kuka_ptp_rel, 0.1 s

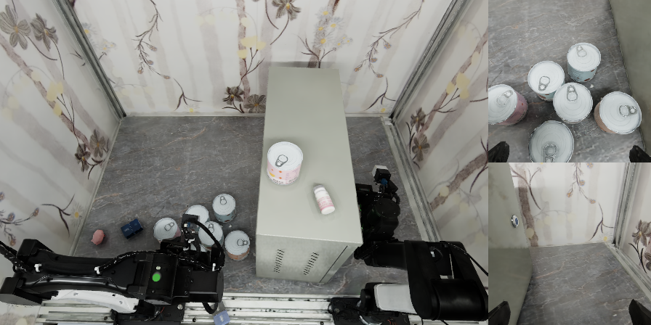R joints -1 79 9 67 7 2, 355 -327 164, 99 -12 -8, -12 -99 -3, 94. L joints -90 55 48 -76 -46 -80, 126 160 187, 73 -9 -68, -13 -99 -1, 93. Camera -118 14 926, 56 3 -83, 3 -100 -2

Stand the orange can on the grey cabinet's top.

L: PTP_REL {A1 -0.83, A2 0.61, A3 -2.44, A4 0.47, A5 -0.28, A6 -2.81}
L: GRIP(94.2)
